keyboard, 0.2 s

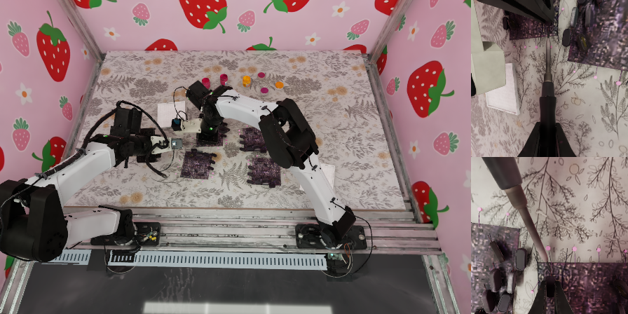R -128 814 489, -33 94 0, -1 0 100, 9. L -257 764 447, 26 83 50, 4 50 -86, 15. Camera 832, -2 89 46, 100 2 0

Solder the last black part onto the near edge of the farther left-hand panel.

R> x9 L> x15
